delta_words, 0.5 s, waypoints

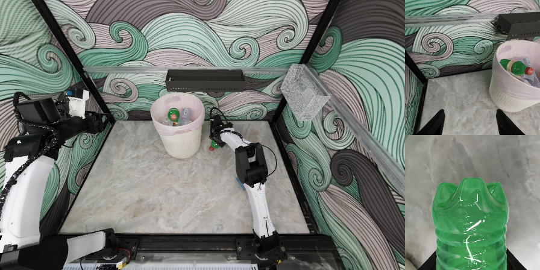R 102 771 608, 7 88 47, 77 25 -58, 55. L -385 406 442, 19 40 90, 98 -1 -20, 64. Camera 801, 0 76 65, 100 0 0

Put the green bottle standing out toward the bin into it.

R left 1 up 43 near 4 tipaway 1 close 6 L right 0 open 1
